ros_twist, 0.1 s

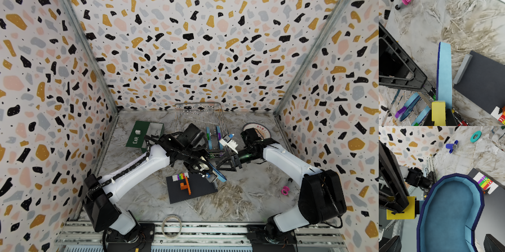R 234 -73 197, -20 92 -34, 65 -14 -75, 82. L 210 -15 234, 5 -62 -78, -56 64 -54, 11. Camera -110 67 870, 64 -1 -77, 1 -100 2

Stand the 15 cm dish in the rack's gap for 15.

right_twist: {linear: {x: 0.004, y: -0.046, z: -0.002}, angular: {x: -0.06, y: 0.01, z: -0.04}}
right_gripper: {position: 0.082}
left_twist: {linear: {x: 0.008, y: 0.002, z: 0.007}, angular: {x: -0.01, y: 0.02, z: 0.13}}
left_gripper: {position: 0.002}
